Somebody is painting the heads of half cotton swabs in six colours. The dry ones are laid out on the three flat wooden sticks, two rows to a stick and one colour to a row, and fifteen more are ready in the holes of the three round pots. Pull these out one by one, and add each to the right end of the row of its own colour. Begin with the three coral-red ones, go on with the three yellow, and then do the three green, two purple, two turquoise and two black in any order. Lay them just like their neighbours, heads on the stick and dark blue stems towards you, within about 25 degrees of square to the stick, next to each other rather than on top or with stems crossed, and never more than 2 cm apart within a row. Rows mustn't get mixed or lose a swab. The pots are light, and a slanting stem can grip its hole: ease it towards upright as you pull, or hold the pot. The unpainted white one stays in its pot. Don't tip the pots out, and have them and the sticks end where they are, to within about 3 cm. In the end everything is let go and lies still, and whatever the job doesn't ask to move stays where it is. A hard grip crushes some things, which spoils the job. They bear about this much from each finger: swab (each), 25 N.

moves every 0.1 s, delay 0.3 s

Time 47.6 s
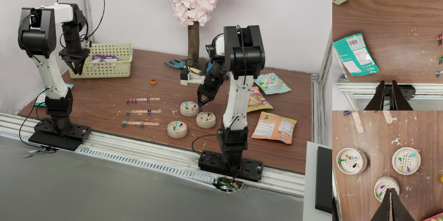C535 R528692538467594512537501593005 L412678573501600503594500467015

R440520541485546491500
R442517549487552492500
R442512552488554493500
R442513549488554494500
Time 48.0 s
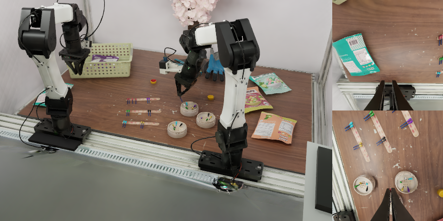C535 R507688544472596509551507586005 L412678573501600503594500467015

R444516543486553495500
R456522531485548495500
R466525522484544494500
R486534508483534491500
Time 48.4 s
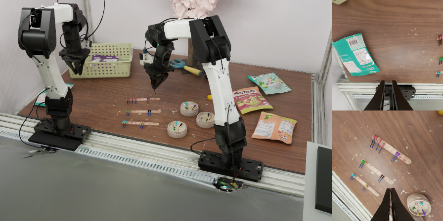C535 R483689562478597509583514554005 L412678573501600503594500467015

R498542500483526489500
R510541491485517488500
R514536489488511489500
R512524492493506492500
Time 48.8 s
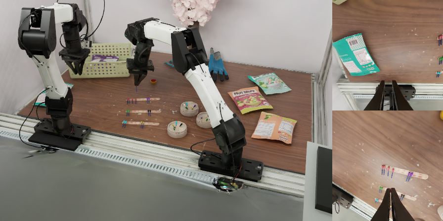C535 R468694572481598504597518514005 L412678573501600503594500467015

R508516497497503494500
R506515500498501495500
R506515500499501496500
R505515501499500496500
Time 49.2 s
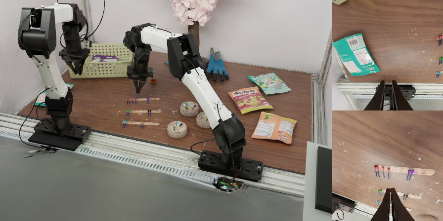C535 R470699569486599496599514504005 L412678573501600503594500467015

R505516501499500496500
R505514502500500496500
R504512502500500497500
R503508502
